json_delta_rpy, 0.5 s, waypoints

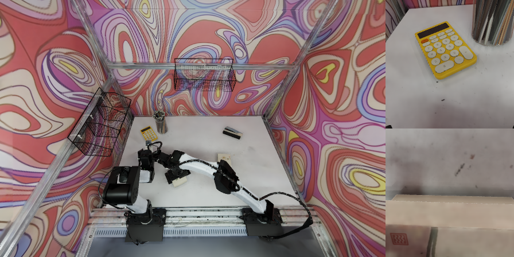R 201 151 31, -4 3 -100, 46 -89 -4, 91. L 371 340 82, 89 20 -41, 16 -98 -15, 91. Camera -112 67 907, 63 -1 -78, -1 -100 0

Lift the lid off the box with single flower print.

{"right": {"position": {"x": 3.4, "y": -8.0, "z": -0.8}, "rotation": {"roll": -2.3, "pitch": -1.4, "yaw": -0.4}}, "left": {"position": {"x": 0.1, "y": 0.5, "z": -0.1}, "rotation": {"roll": 0.1, "pitch": 0.1, "yaw": -0.3}}}
